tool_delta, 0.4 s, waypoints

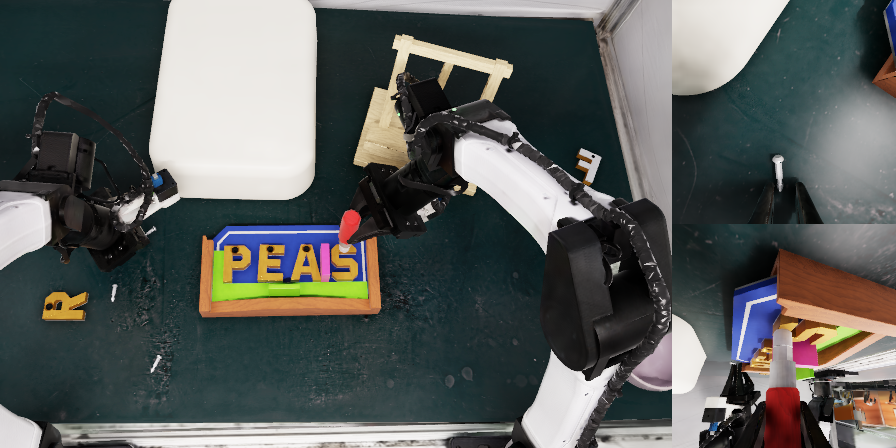R 75 762 309, -62 75 -24, 36 1 -93, 23. L -234 846 322, 31 93 22, 57 1 -82, 17. Camera 860, 6 92 38, 100 -7 0

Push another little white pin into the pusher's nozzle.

R500500500500500500477 L506497502500501502501
